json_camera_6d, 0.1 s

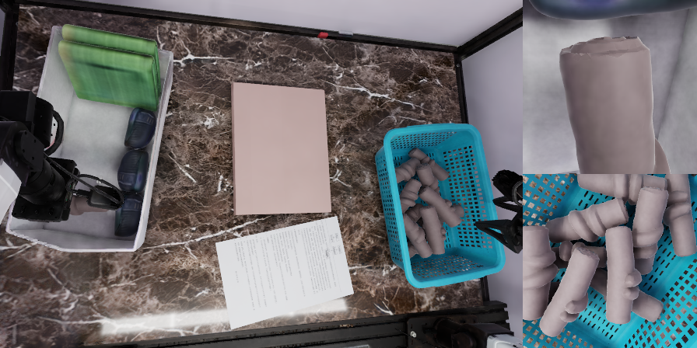R 463 81 623, -39 -5 92, 72 -64 27, 66. L -364 50 567, -26 33 91, -4 93 -35, 41. Camera 702, 22 -13 -97
{"right": {"position": [0.463, 0.081, 0.623], "rotation": [-0.573, -0.770, -0.280, 0.723, -0.636, 0.269], "gripper": 0.066}, "left": {"position": [-0.364, 0.050, 0.567], "rotation": [0.964, 0.129, 0.232, -0.040, 0.934, -0.354], "gripper": 0.041}}

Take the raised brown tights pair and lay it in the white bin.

{"right": {"position": [0.474, 0.085, 0.625], "rotation": [-0.594, -0.765, -0.248, 0.718, -0.643, 0.266], "gripper": 0.066}, "left": {"position": [-0.377, 0.068, 0.585], "rotation": [0.959, 0.145, 0.246, -0.031, 0.910, -0.413], "gripper": 0.000}}
